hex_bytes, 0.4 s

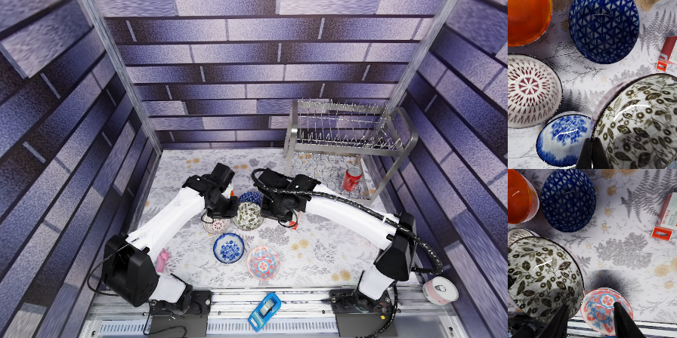R 52 686 365, -22 94 25, 96 26 -14, 40. L -83 717 380, 29 94 16, 96 -28 -8, 3. Camera 884, 0 77 64, 100 1 0

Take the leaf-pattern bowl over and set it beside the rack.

8079F786D6AE8CD9A9731A077AF8697E08227AEFFF
